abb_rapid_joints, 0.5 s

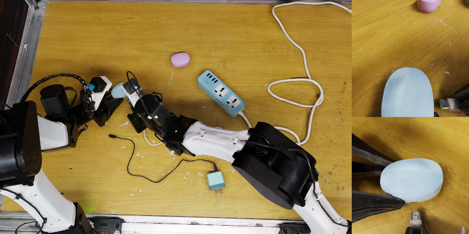R joints 57 137 87 18 9 12, 355 200 20, 58 61 -54, 68 -73 -10, 9. L joints 12 113 32 42 50 32, 378 256 18, 65 -64 -42, -70 -71 0, 38. Camera 49 59 793, 33 2 -95, 3 -100 -1
T_ROB_R: MoveAbsJ [56.7,137.5,86.6,18.5,9.0,12.3], vmax, fine, tool0;
T_ROB_R: g_MoveTo 9.1;
T_ROB_L: MoveAbsJ [12.1,112.7,31.9,42.1,49.7,31.9], vmax, fine, tool0;
T_ROB_L: g_MoveTo 38.2;

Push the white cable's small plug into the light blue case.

T_ROB_R: MoveAbsJ [56.8,138.4,88.5,17.7,9.1,12.3], vmax, fine, tool0;
T_ROB_R: g_MoveTo 2.4;
T_ROB_L: g_MoveTo 31.2;
